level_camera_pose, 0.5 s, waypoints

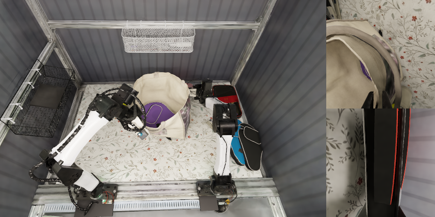R 225 894 797, -24 50 83, -1 -86 52, 22. L -95 683 401, 41 88 22, -73 47 -49, 9. Camera 970, 1 82 57, 100 -1 0
R556724449476550583499414552022 L476671350541588522427547451009

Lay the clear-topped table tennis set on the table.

R553728446470543585498411545000 L476671350541588523427547450000
